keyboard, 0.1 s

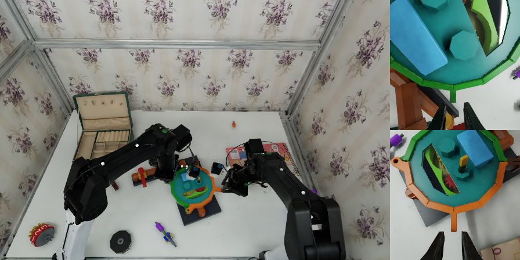R 120 772 384, -55 83 9, 17 1 99, 21. L -87 766 417, -1 100 -1, -17 -1 -99, 21. Camera 867, 1 76 65, 100 -2 0

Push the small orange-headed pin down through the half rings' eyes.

-
